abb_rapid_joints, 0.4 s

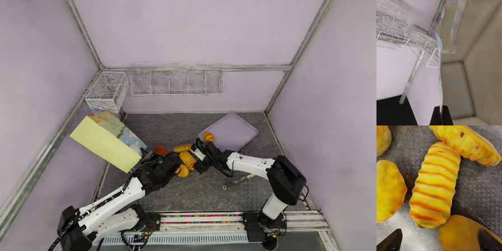R joints 45 98 58 -17 -3 -3, 288 0 77, 35 43 -83, 76 -65 -2, 85. L joints -50 57 45 -42 -85 100, 247 273 285, 79 61 -8, -57 69 -43, 3. Camera -114 68 900, 64 -1 -77, -2 -100 0
T_ROB_R: MoveAbsJ [45.3,98.0,58.4,-16.9,-2.7,-3.5], vmax, fine, tool0;
T_ROB_R: g_MoveTo 84.7;
T_ROB_L: MoveAbsJ [-49.6,57.1,45.1,-41.8,-85.4,99.9], vmax, fine, tool0;
T_ROB_L: g_MoveTo 2.6;

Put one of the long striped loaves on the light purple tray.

T_ROB_R: MoveAbsJ [45.6,97.5,59.3,-15.1,-1.3,-2.5], vmax, fine, tool0;
T_ROB_R: g_MoveTo 85.1;
T_ROB_L: g_MoveTo 0.0;
